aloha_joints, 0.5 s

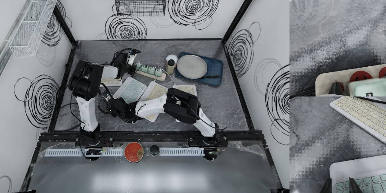R joints 74 127 81 8 23 18, 201 228 46, 56 58 -59, 73 -68 1, 27. L joints -24 116 64 13 10 6, 471 105 44, 65 -38 -66, -51 -86 0, 0. Camera -168 28 854, 45 0 -89, -1 -100 -1
[-0.413, 2.019, 1.123, 0.219, 0.183, 0.110, 0.00, 1.294, 2.221, 1.408, 0.146, 0.404, 0.309, 0.29]

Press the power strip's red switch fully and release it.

[-0.416, 2.028, 1.115, 0.215, 0.179, 0.105, 0.00, 1.294, 2.221, 1.408, 0.146, 0.404, 0.309, 0.29]
